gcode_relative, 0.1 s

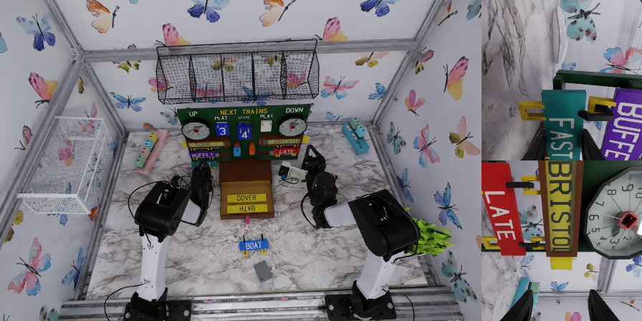R 466 -204 171, 100 0 -1, 1 -1 100, 55. L 506 183 56, 98 1 -21, 21 0 98, 31. Camera -89 36 945, 57 0 -82, -3 -100 -2

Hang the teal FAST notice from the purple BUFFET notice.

T1 G91 G1 X0.0 Y0.0 Z0.0 A0.0 B0.0 C0.0 S55.2
T2 G91 G1 X1.5 Y0.2 Z-1.0 A0.0 B0.0 C0.0 S20.4
